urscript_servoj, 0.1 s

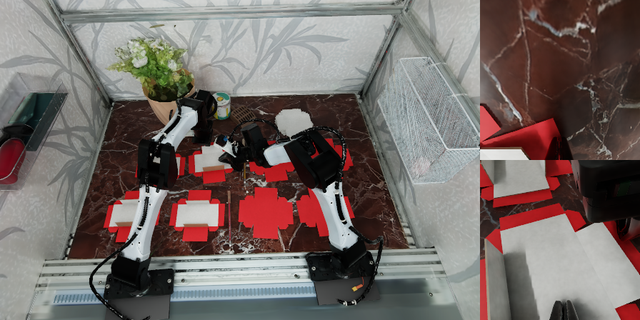R joints 28 131 75 15 -35 -25, 424 42 16, 26 80 -55, 95 -32 -2, 2. L joints -21 153 141 -67 1 -99, 512 99 16, 15 -7 -99, 96 -22 16, 0. Camera -154 3 903, 54 -3 -84, -8 -100 -2
servoj([0.4949, 2.2934, 1.3148, 0.2631, -0.6103, -0.4351]) # right
rq_move(248) # right
servoj([-0.3734, 2.6777, 2.4634, -1.1638, 0.0133, -1.7208]) # left
rq_move(255) # left

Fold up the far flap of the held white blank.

servoj([0.4974, 2.3242, 1.3080, 0.2339, -0.5967, -0.4332]) # right
rq_move(251) # right
servoj([-0.3760, 2.6691, 2.4639, -1.1864, 0.0191, -1.7353]) # left
